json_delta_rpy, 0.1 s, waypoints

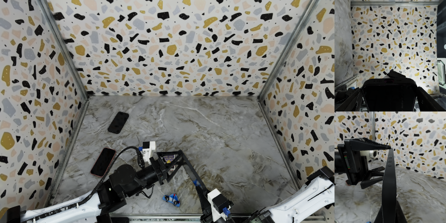R 58 -53 286, 88 48 -2, 48 -87 9, 10. L 150 16 303, 47 -88 8, -4 7 100, 74. Camera -138 62 889, 65 -1 -76, 0 -100 1

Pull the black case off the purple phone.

{"right": {"position": {"x": 2.3, "y": -3.0, "z": 2.5}, "rotation": {"roll": 0.8, "pitch": -0.8, "yaw": -1.6}, "grip": 0.26}, "left": {"position": {"x": 0.1, "y": 0.0, "z": -0.5}, "rotation": {"roll": -0.1, "pitch": -0.1, "yaw": -0.4}, "grip": 0.69}}
